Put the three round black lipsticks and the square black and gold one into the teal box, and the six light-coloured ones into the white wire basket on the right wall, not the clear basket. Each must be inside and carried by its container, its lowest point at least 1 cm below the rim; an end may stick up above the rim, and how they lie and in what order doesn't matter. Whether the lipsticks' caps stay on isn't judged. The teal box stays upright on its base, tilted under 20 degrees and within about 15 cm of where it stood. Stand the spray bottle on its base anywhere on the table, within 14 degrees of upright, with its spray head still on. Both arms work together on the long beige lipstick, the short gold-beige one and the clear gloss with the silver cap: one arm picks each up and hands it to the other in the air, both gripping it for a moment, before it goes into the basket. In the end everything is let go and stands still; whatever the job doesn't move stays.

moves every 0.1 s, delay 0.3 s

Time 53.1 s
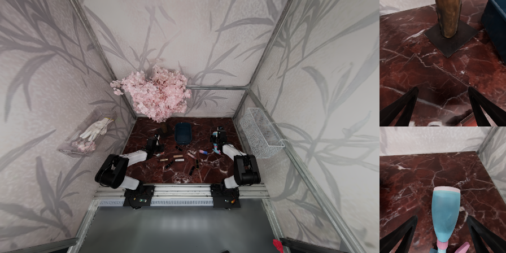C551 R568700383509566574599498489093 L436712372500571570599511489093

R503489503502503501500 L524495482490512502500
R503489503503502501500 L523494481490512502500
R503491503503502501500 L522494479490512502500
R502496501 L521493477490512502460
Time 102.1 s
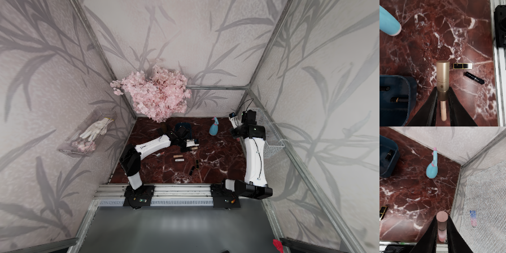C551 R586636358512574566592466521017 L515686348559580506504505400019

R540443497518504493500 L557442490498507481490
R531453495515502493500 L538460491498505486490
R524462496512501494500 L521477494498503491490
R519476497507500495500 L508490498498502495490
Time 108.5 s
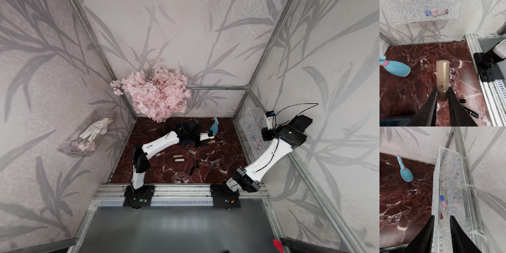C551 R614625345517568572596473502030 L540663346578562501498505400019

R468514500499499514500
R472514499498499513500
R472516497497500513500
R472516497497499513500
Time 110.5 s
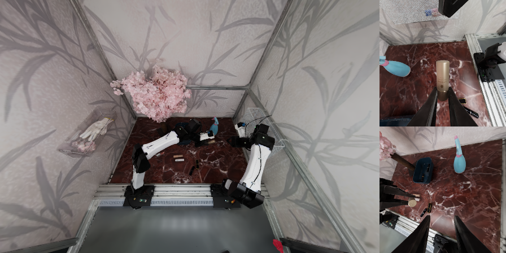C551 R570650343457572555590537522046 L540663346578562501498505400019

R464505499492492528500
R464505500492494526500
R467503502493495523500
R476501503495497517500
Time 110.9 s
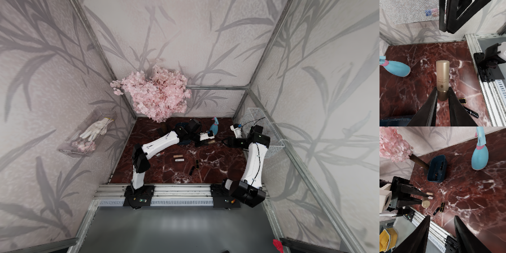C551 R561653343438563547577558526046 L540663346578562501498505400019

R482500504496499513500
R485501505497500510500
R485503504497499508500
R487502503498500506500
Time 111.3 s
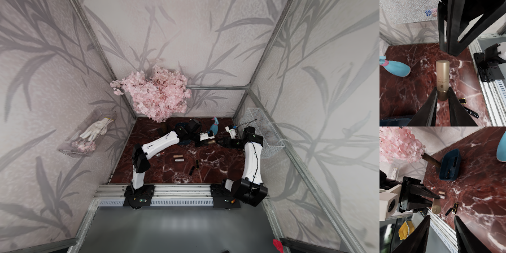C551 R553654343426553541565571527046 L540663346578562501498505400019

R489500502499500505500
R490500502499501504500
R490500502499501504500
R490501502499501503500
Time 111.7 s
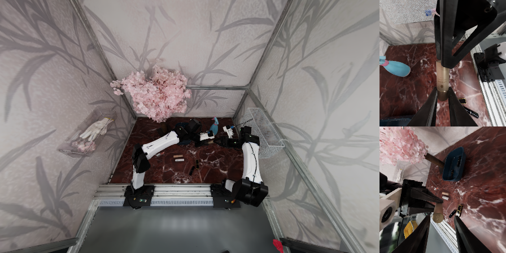C551 R549656345423550539562574526046 L540663346578562501498505400019

R493501501498501503500
R496500501
hold
R498501499
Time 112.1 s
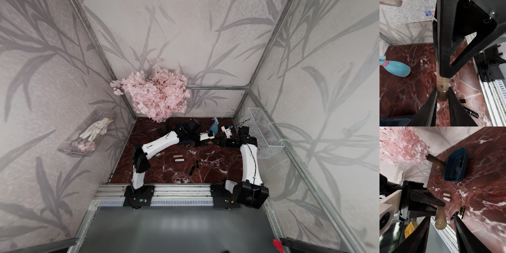C551 R546656346422548539560575527046 L540663346578562501498505400019

R498501498
R498501498
R498501498
R499501498
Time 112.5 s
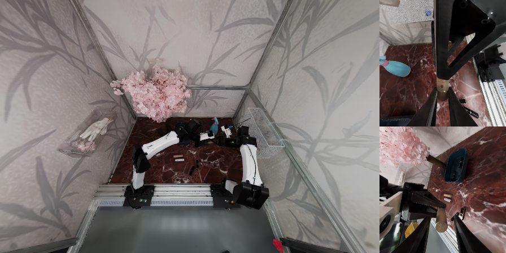C551 R546656346422548540560576526046 L540663346578562501498505400019

R499500498
hold
hold
hold
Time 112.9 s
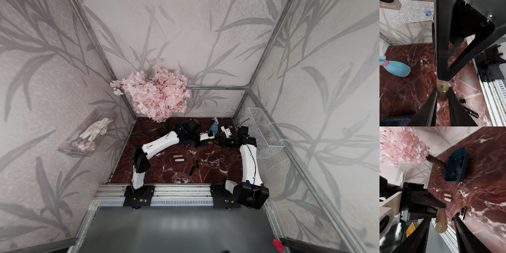C551 R546656346422548540559577525046 L540663346578562501498505400019

R500500499500500500465
R500500499500500500465
R500500499500500500482
R500500500500500500493
R500501500500500500493
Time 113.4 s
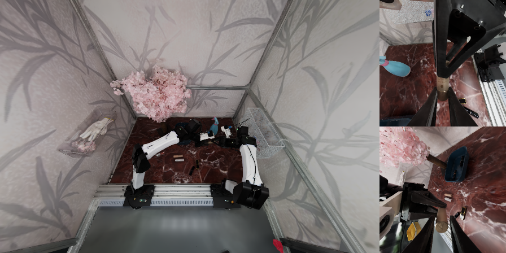C551 R546656346421548539559577525019 L540663346578562501498505400019

R500500500500500500493
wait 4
L501500500500500500518
L501500500500500500518
L501500500500500500514
hold
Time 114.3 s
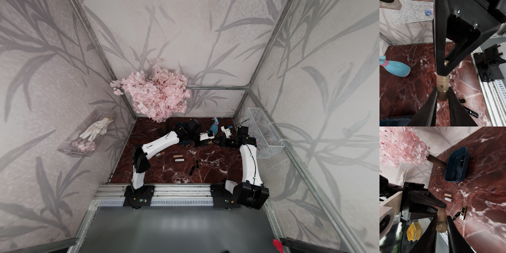C551 R545656346421548539559577525019 L540663346578562501497505400022

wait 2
R513496501502501496490 L491498498497497502500
R525491502503501492490 L481496495494495504500
R533491505506503484490 L478504490490491507500
R534495508508503478490 L479513487487488510500
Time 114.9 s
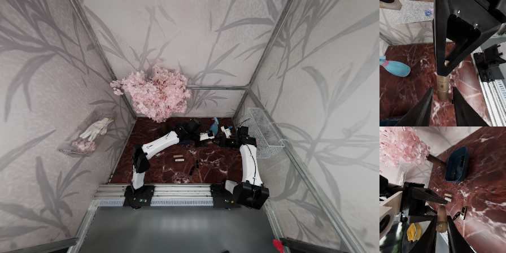C551 R546656345421548539559577525019 L539663346578562501497505400036

R532503507508503474490 L485526486485486512500
R533506510507504472490 L490536485483485514500
R536504513508507471490 L492540483483485514500
R538501515509508470490 L492538482484485514500
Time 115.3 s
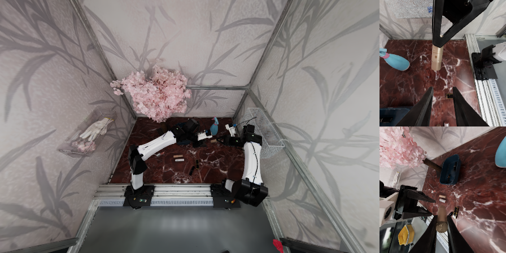C551 R554652347430555546570566528019 L534662344575566503507497400036

R541495517511510470490 L492537484486484513500
R543490518512511469490 L491536485487483513500
R545484518513512470490 L490536485488483513500
R547481518513513470490 L489533485488483513500
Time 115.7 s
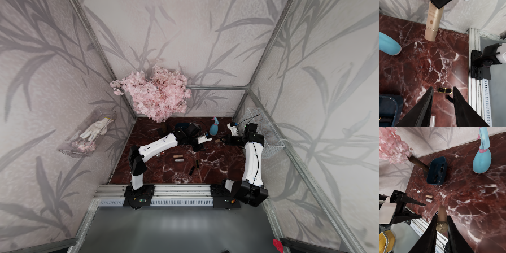C551 R562654349448567552585546526019 L533671339567575503520485403036

R549476518513514470490 L489532485489483513500
R550471518513514470490 L487532485490482513500
R551464517513514471490 L486533485491482514500
R551460516513514472490 L485533485492483514500
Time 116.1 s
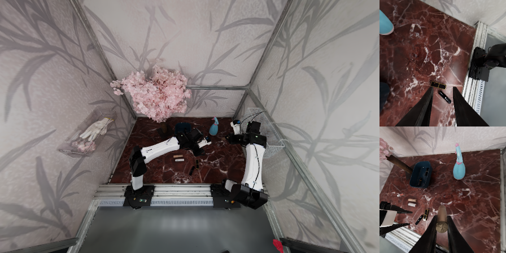C551 R572651353470572563595521521019 L531679335558581504536479409036

R543466514511512477490 L487526489494486511500
R542467513509510479490 L487525491494487511500
R543466513507510480490 L486525491495487511500
R545460514508510479490 L486526489495487511500
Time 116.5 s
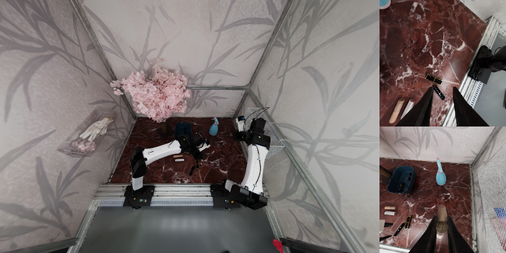C551 R583642356493569572599498512019 L529685331549587506550477417036

R545458513506508479490 L484529489495487512500
R545459511504506479490 L484529487495487512500
R545460511503505480490 L484527488496487512500
R544466508500504481490 L481530487496485513500
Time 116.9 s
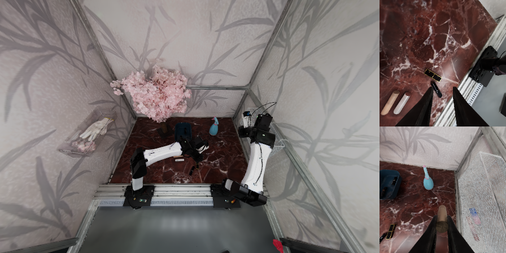C551 R593632358508564576598482504019 L526690328543590507560477423036

R544470506498503482490 L479531486497483514500
R535480504498502486490 L481528489497486512500
R532488502496502488490 L479527490498485512500
R530494501495502490490 L477528490499484513500
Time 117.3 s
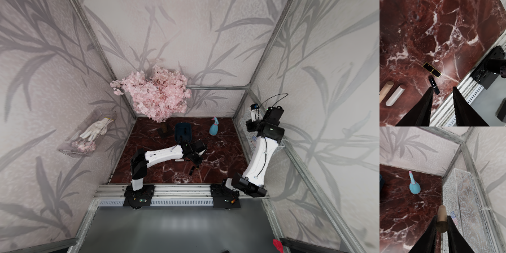C551 R605620362521559578594466500019 L524694325535593509570480432036

R535497503494503492490 L473531488500481515500
R537502504493504494490 L471530487501480515500
R534511504492503498490 L470530486502480515500
R531517503492503500490 L469529487503479515500
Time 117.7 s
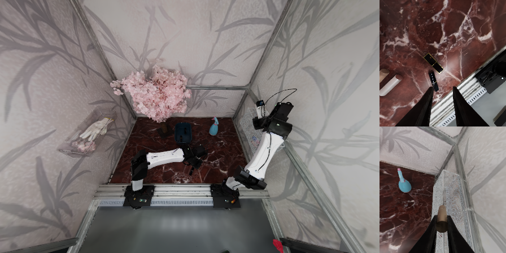C551 R613616362527559576591458501019 L520700322527596512580485442036

R527521502492503503490 L474522493503483512500
R525522502492503504490 L480515498503488510500
R523523503492503505490 L484512501502493508500
R522524503492503505490 L485511501501496508500
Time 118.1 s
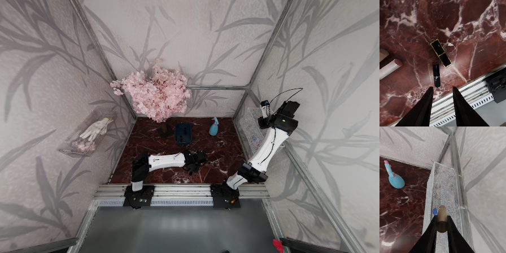C551 R622621362528566570592460501019 L515705317516597516589493455036

R520526502491504505490 L486511500501497507500
R518525502491504505490 L486511500500498507500
R515518502494503503490 L488511500500498507500
R514516501494503502490 L491509499500499505500
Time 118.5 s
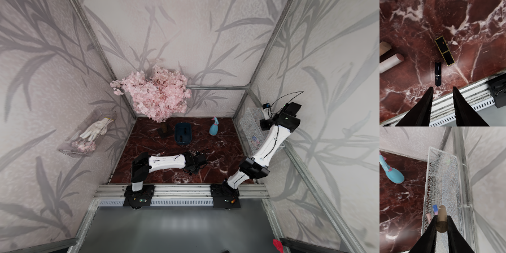C551 R627629362524574563594467502019 L514706317514597518591495459036

R513515500494504501490 L495507500500500504500
R513515501494504501490 L497507499
R514515502494504500490 L499505499
R513511502495504499490 L501502499
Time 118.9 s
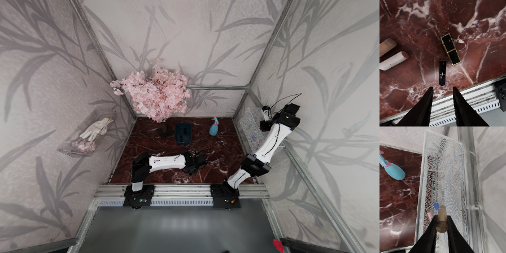C551 R628634363521579558596472503019 L511707317509598519592499461036

R512510501495504499490
R511510501495504499490
R512511501495504499490
R512512502495504499490
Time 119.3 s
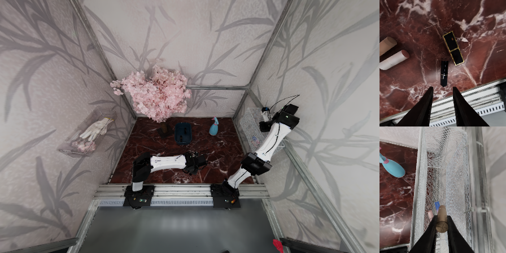C551 R629637363520581555597475503019 L510708317507598519592501461036

R511510502495504499490
R510509502496504499490
R510507502497503499490
R509504502498503498490
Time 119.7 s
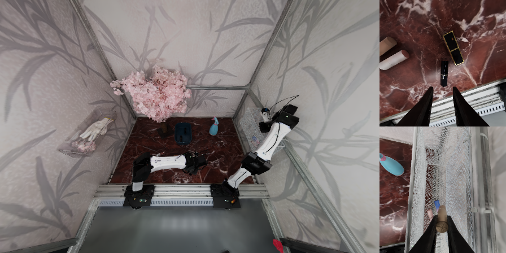C551 R630639362520583552597475503019 L510709317507598519592501461036

R509504502498503498490
R509504502498503498490
R508503502499503499490
R506502502
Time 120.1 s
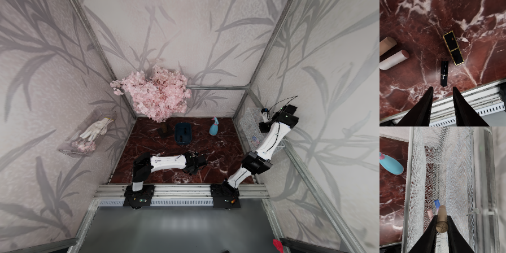C551 R630640362520584551597475503019 L510709317507598519592501461036

R504499502
R502497501
R501497502
R501498502
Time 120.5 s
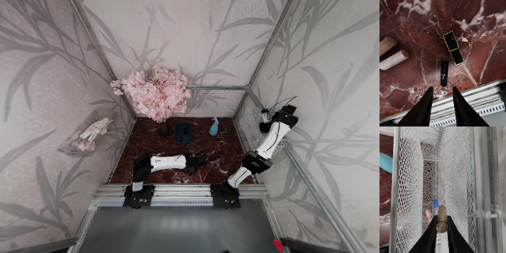C551 R632642362521585548597475501019 L510709317507598519592501461036

hold
hold
hold
hold
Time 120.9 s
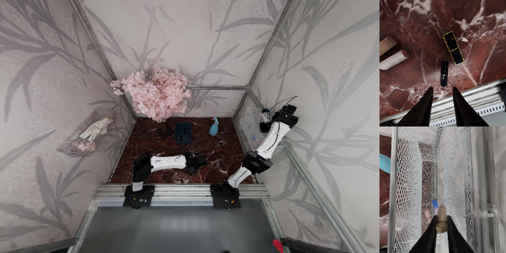C551 R632641363522584549597474500019 L510709317507598519592501461036

hold
R499500500500499500514 L502507502
R499500500500499500514 L504516503500502499500
R499500500500499500511 L505523503
L504527503
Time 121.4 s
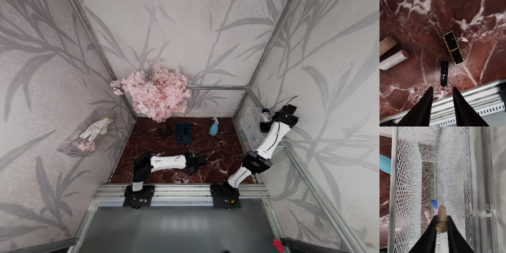C551 R632641363522584549597474500021 L511709317507598519592501461036

L501522502
L501519503
L500516503500501499500
L499516503
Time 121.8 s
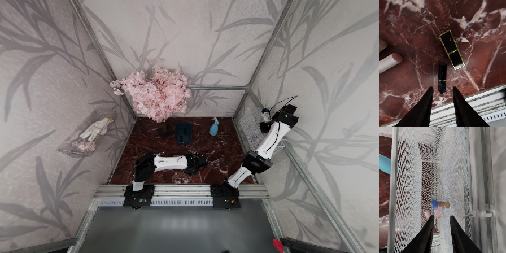C551 R632641363522584549597474500031 L512715317508598519591501459036

L497516502
L497515503
L497515503
L496515503
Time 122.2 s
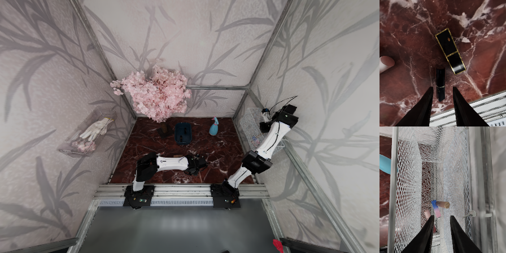C551 R632641363522584549597474500031 L513719318509598519591500458036

L495514502
L495510502
L496507502
L496506502
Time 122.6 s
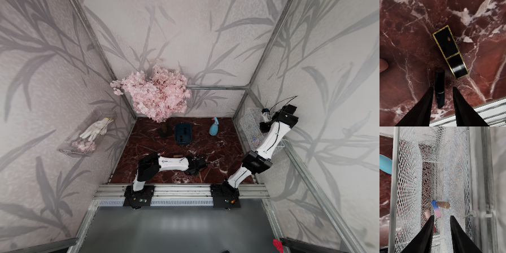C551 R632641363522584550597474501031 L513722318509598519590500457036

L495506502
L495506502
L495505501
L497503500
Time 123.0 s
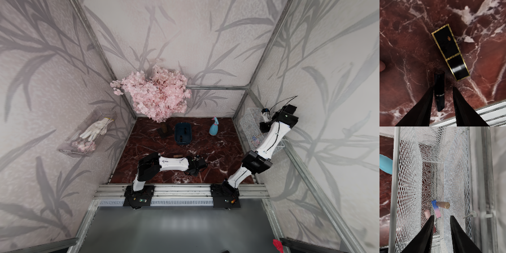C551 R632641363522584550597474501031 L513722318510598520590500457036

hold
hold
hold
hold
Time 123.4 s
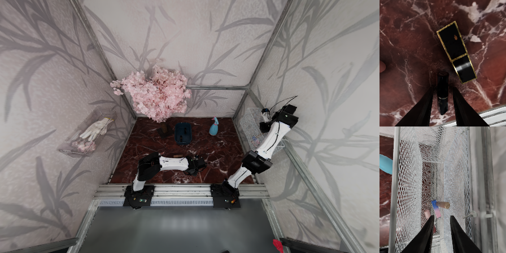C551 R632641363522584550597474501031 L512724318508598519591500458036

R496486496504499498500 L500499500500500500476
R492472493509497495500 L500500500500500500476
R490463491512496494500 L500500500500500500486
R482456484513495492500 L500499500500500500493
R477457478511495492500 L500500500500500500493
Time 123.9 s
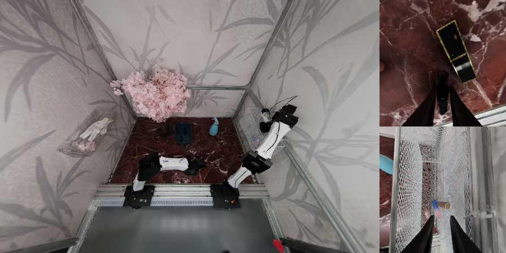C551 R632640363521584551597474502031 L512724318509598519591500458019

R480467481508496493500 L500499500500500500493
R476479479503496496500
R473489478499497499500
R470500482496498502500 L499485504
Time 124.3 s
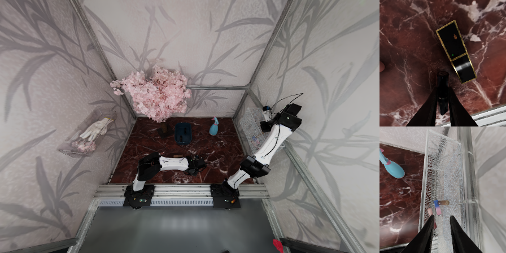C551 R625628358525575561594467503031 L512724318509598519591500458019

R469506485496498504500 L498471509501499500490
R470510488495499505500 L499457512502498500490
R471516491494502507500 L499453524505495498504
R469520495493504508500 L498455534507494497500
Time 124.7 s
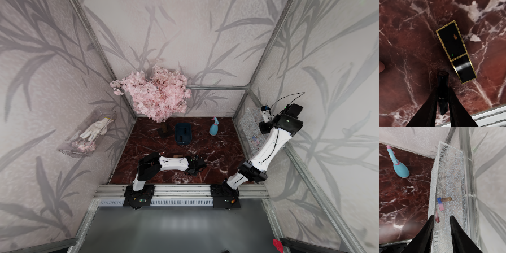C551 R617626354522575562594467508031 L511723319507598518591501458019

R468526497492505509500 L491463542509492498490
R471526498492507509500 L488470547510492499490
R474526497492508508500 L488473547511492499504
R475525497493509507500 L490473547512492499500
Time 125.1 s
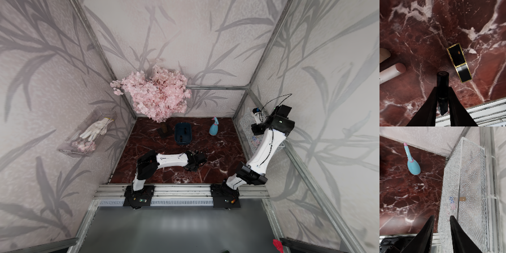C551 R605632354513581557596475514031 L510715327506598521593502464019

R476525495493509505500 L493473546512493498490
R476524495494509504500 L494474545512493498490
R477524494494509503500 L495477541511494498504
R478524493494509502500 L496479538510494498500
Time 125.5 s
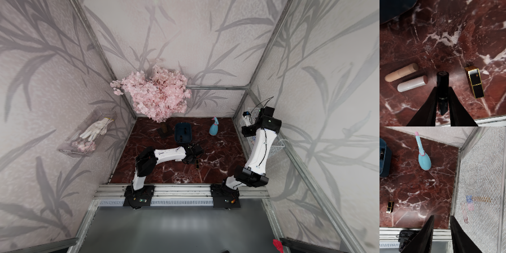C551 R594642353505588547598486515031 L505712340502596528596505473019

R479525492494509502500 L498480536509494498490
R480525491494509501500 L499481536509494498490
R480526489494509500500 L499483536509494499504
R480526489494509499500 L498485535509494499500
